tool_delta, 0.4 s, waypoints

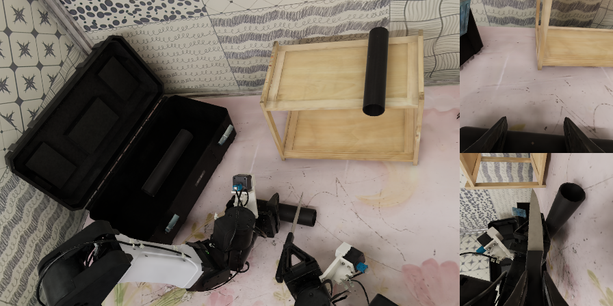R -121 778 290, -34 20 92, 6 98 -19, 18. L -180 815 435, 28 41 87, 96 -6 -27, 61. Camera 866, -25 79 56, 95 30 0

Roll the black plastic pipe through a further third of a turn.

R506504505497498499482 L465499546498484510499
